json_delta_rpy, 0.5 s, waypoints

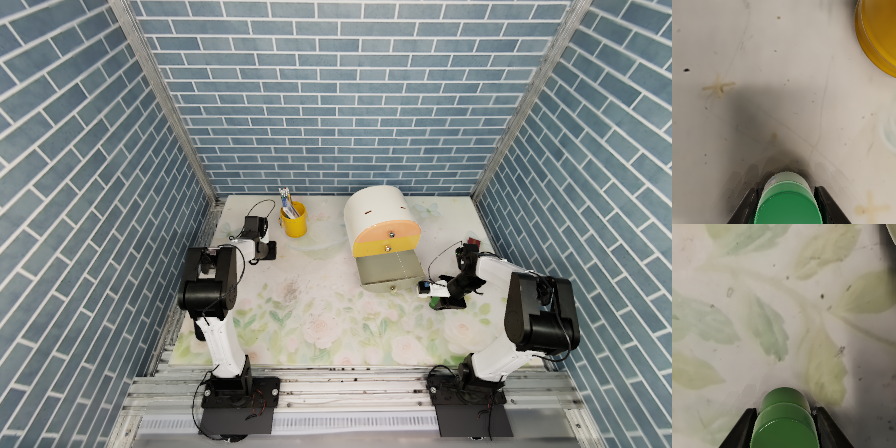R 249 -284 23, 0 33 -94, 100 0 0, 33. L 453 302 22, 52 0 -86, 0 -100 0, 33. Camera -128 59 881, 64 -2 -77, -1 -100 1

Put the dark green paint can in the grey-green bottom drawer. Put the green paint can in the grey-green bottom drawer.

{"right": {"position": {"x": -7.6, "y": -3.6, "z": 45.3}, "rotation": {"roll": 0.7, "pitch": -0.9, "yaw": 0.4}, "grip": 0.21}, "left": {"position": {"x": -28.4, "y": -14.1, "z": 39.8}, "rotation": {"roll": 1.1, "pitch": 0.7, "yaw": -3.3}, "grip": 0.25}}
